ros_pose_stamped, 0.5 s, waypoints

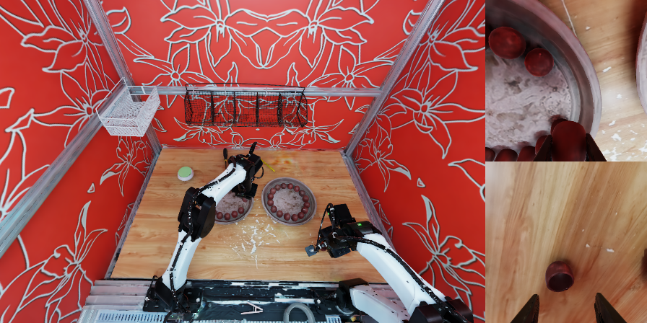R 185 -275 59, 20 2 -98, 92 34 19, 47. L 387 48 71, 6 -4 -100, -29 -96 3, 29. Camera -92 60 861, 66 0 -75, 1 -100 1
right_pose: {position: {x: 0.1847, y: -0.2752, z: 0.0593}, orientation: {x: 0.570, y: 0.816, z: 0.064, w: 0.075}}
right_gripper: {position: 0.0469}
left_pose: {position: {x: 0.3866, y: 0.0481, z: 0.0713}, orientation: {x: 0.989, y: -0.144, z: 0.033, w: 0.018}}
left_gripper: {position: 0.0293}

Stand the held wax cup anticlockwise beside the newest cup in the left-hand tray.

right_pose: {position: {x: 0.1843, y: -0.2744, z: 0.0410}, orientation: {x: 0.571, y: 0.820, z: 0.026, w: 0.034}}
right_gripper: {position: 0.0467}
left_pose: {position: {x: 0.3854, y: 0.0517, z: 0.0457}, orientation: {x: 0.990, y: -0.144, z: 0.008, w: 0.005}}
left_gripper: {position: 0.0236}
